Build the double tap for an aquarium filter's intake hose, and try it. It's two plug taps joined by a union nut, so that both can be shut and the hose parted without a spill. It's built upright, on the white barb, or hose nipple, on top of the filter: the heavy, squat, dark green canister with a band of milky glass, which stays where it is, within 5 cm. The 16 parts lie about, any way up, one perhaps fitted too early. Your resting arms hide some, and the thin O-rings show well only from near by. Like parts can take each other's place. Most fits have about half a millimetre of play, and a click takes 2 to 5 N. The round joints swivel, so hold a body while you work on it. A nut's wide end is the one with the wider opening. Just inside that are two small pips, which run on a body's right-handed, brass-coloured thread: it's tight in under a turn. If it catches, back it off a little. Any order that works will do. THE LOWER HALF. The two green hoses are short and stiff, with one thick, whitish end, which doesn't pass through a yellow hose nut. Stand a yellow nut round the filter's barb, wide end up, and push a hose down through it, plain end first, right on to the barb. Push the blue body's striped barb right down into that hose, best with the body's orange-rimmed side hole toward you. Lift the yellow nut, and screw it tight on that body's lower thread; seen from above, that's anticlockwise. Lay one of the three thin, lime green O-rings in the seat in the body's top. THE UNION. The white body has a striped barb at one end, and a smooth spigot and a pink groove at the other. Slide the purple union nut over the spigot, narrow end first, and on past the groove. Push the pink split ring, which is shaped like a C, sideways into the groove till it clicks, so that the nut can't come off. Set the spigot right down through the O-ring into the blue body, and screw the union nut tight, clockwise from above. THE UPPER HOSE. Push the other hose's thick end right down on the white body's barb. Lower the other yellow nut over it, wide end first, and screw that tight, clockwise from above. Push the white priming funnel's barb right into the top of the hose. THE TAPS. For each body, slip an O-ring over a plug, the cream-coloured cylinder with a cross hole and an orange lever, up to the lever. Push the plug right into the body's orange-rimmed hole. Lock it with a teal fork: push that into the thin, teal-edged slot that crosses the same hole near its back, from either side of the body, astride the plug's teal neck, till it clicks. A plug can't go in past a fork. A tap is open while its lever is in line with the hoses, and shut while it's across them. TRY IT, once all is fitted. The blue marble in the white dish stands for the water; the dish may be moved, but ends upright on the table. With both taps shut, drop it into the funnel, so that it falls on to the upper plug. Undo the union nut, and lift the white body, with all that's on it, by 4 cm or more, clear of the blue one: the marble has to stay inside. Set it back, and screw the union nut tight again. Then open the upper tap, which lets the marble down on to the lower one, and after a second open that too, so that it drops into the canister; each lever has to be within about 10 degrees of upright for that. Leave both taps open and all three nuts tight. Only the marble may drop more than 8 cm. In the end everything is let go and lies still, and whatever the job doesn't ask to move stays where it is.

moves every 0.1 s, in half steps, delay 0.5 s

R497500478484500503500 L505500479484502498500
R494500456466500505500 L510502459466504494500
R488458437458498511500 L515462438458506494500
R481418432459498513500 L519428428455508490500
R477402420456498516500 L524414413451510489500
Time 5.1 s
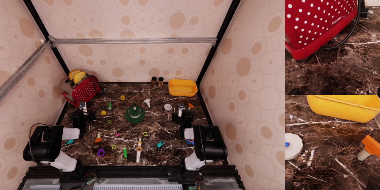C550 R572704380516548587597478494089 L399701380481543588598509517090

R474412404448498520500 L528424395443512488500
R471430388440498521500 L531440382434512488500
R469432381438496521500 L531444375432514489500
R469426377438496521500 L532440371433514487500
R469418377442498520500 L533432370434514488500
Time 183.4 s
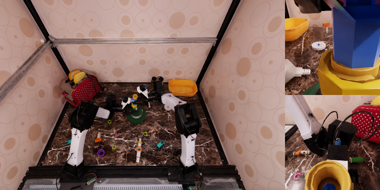C550 R484671381402519489490506599031 L491696382600509502502496400032

R494486492 L502426494512504491500
R494486492 L502428494512506491500
R494486494503496503490 L502430494512506491500
R494488492503494503490 L502432494515508493500
R494488492503494503490 L504434495518508491500
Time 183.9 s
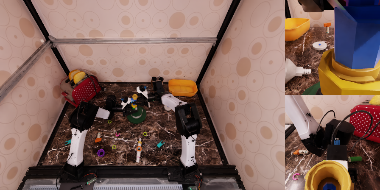C550 R484671381402520492493505600031 L491696383600509504504495400031

R496490492503494503490 L503438497522508491500
R498492495 L505450498524508491500
R504520506495502496490 L502510513511498500500
R505560517487508489490 L501552522498490506500
R500500500500500500490 L500500500500500500500
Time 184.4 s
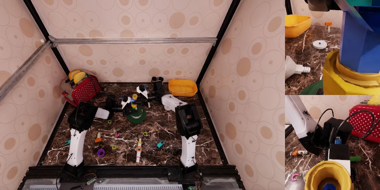C550 R484671381402520493494504600031 L491695382599510505506489401030

hold
hold
hold
L501502504
L501502504500498500531
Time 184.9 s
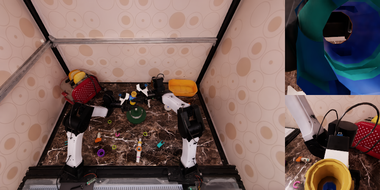C550 R482660378402514488487495599031 L492679379600502497497504400028

R501502503 L501502504500498500531
R504500506 L497510503495498502516
R513496511 L490532503485496505500
R514496513 L490542505483494507500
R511496510 L490540505483496507500
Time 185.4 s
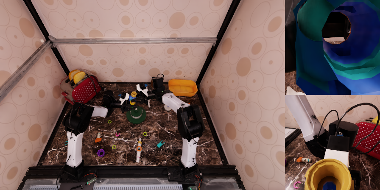C550 R482660377402514487486495599031 L492679379600501496496505400035

R508496507 L490538503485496505500
R505496504 L493530502488498504500
R502496501 L470530502494500504500
L451528502
L441528500500502500500
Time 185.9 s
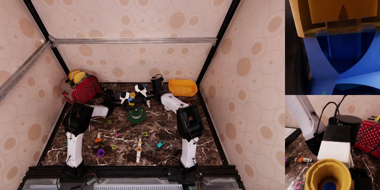C550 R481661376402515487486496599031 L493675378600499494495510401058

L458516494504506499500
L471510492507508498500
L477510492507506498500
L477514494504506499500
L475514498
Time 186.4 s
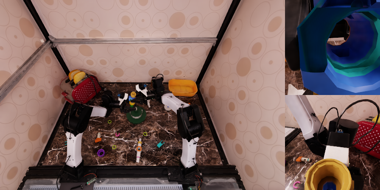C550 R482661378402515488487494599031 L488680379600502497497503400058

L479512499504504499500
L482514496
L484516497503502499500
L482518496
L486516497
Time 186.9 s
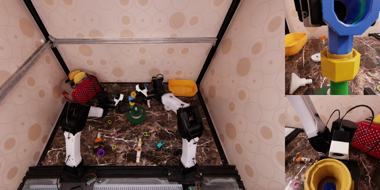C550 R482661377402515488487494599031 L482682380600502497497503400058

L491512497
L497508497
L499508496
L499508496
L499508496
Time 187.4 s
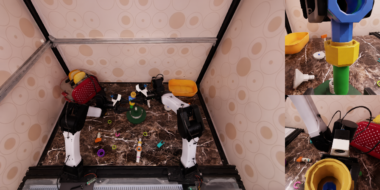C550 R482661377402514487487495599031 L478683380600502498498504400058

L499506496
L499502497
hold
hold
hold
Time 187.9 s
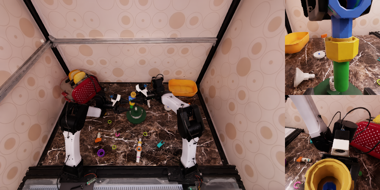C550 R482661377402514487487495599031 L477684380600502498497504400058

hold
R504506508498506495490
R508512513497512490490
R511512517496516488490
R514510520496518486490
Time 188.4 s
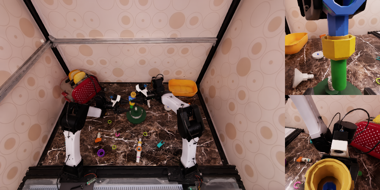C550 R482661377402514487487495599031 L477684380600501496496505400058

R515506518496518486490
R514500515498518487490
R512494513501516485490
R512488513503516486490
R513482511504516489490
R512474515510516491490
R511476512511512493490
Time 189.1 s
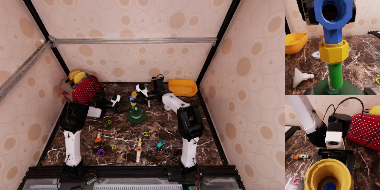C550 R483664379402520493493500600031 L477684380600501496496505400058

R510486508508510496490
R509494505505506498490
R507492505505506498490
R504484506507504498490
R504484506507504498490
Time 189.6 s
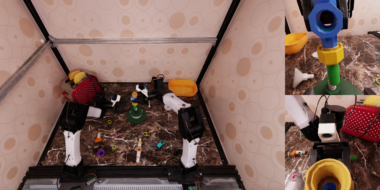C550 R485665381403526500500501600031 L477684380600501496496505400058

R504484506507504498490
R504484506507504498490
R504484506507504498490
R503484503507504498490
R501486503
R500490500
R498496499
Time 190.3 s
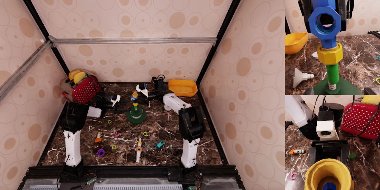C550 R485666381404527500501502600031 L477684380600501496496505400058

hold
hold
R499502502
R501504504501502503490
R499508504
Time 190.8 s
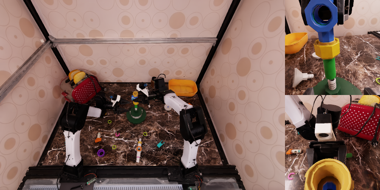C550 R486665382404528503504500600031 L477684380600501496496505400058

R499512502
R501518498
R501522496
R501522496494502498490
R501524498492502497490
R501522498492502497490
R501524496490502499490
R501524496490502499490
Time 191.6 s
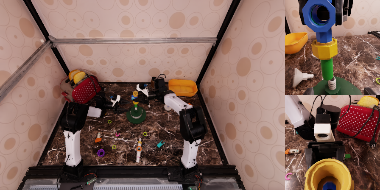C550 R486665382404527504504497600031 L477684380600501496496505400058

R501522496490502499490
R501520496492500499490
R501520496492500499490
R501520496492500499490
R501518498492500499490
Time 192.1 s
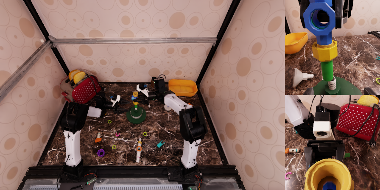C550 R486666382404528505504497600031 L477684380600501496496505400058

R501514498
R501514498
R501514498
R501514498
R501514498
R501514498
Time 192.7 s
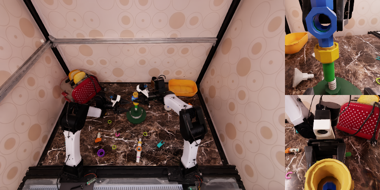C550 R486667382404528505505499600031 L477684380600501496496505400058

R501514498
R500514500
R498514499
R498514499
R498512499
